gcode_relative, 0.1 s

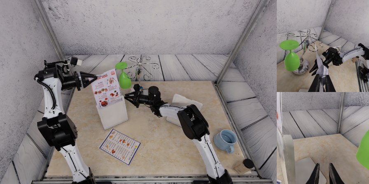R 481 140 159, 26 96 -6, 96 -26 -1, 17. L 426 286 376, 38 -92 -9, -86 -39 33, 8. Camera -131 73 903, 66 -1 -75, -1 -100 0

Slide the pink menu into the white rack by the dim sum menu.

T1 G91 G1 X0.0 Y0.0 Z0.0 A0.0 B0.0 C0.0 S16.3
T2 G91 G1 X-0.6 Y0.0 Z-5.5 A0.0 B0.0 C0.0 S0.0
